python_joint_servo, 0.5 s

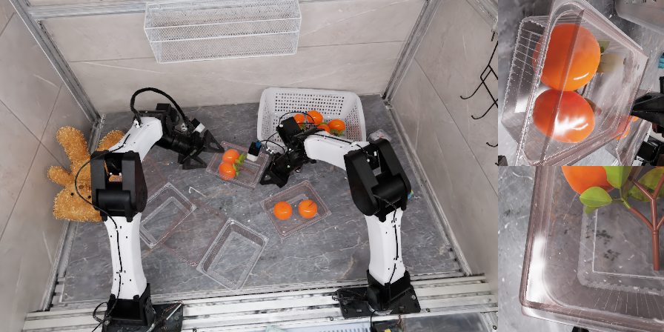R joints 23 121 83 -37 -36 -35, 368 -42 51, -4 62 -78, 88 -35 -32, 0. L joints -6 132 107 -62 51 -6, 440 118 100, -5 -76 -64, -1 -64 76, 92. Camera -126 24 889, 55 -2 -83, -7 -100 -2
right.servo_j([0.409, 2.110, 1.440, -0.642, -0.625, -0.612])
right.gripper.move(0.000)
left.servo_j([-0.112, 2.298, 1.873, -1.082, 0.887, -0.100])
left.gripper.move(0.092)

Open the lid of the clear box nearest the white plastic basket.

right.servo_j([0.405, 2.112, 1.447, -0.640, -0.636, -0.618])
left.servo_j([-0.111, 2.285, 1.860, -1.051, 0.888, -0.111])
